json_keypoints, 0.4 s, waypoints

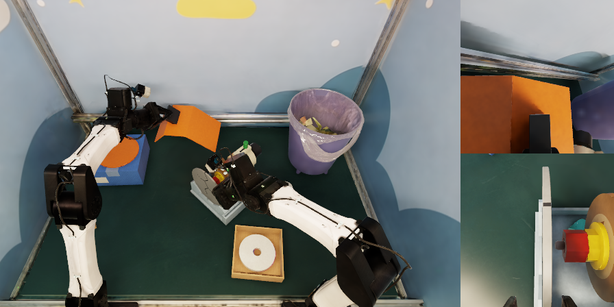R 319 -22 168, 47 51 -72, 72 -70 -3, 29. L 595 167 236, 63 -67 -38, -22 -63 75, 12. Camera -133 -43 882, 64 -2 -76, 0 -100 2
{"right": {"points": [262.0, -83.3, 254.2, 301.1, -4.9, 168.6, 336.1, -38.8, 167.4]}, "left": {"points": [518.6, 247.4, 282.1, 591.1, 156.5, 248.4, 598.2, 176.5, 224.5]}}

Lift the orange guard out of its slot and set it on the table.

{"right": {"points": [271.7, -72.8, 238.9, 314.8, 4.3, 154.2, 348.5, -29.6, 154.0]}, "left": {"points": [536.3, 210.0, 242.1, 615.5, 122.7, 217.4, 621.4, 134.6, 202.4]}}
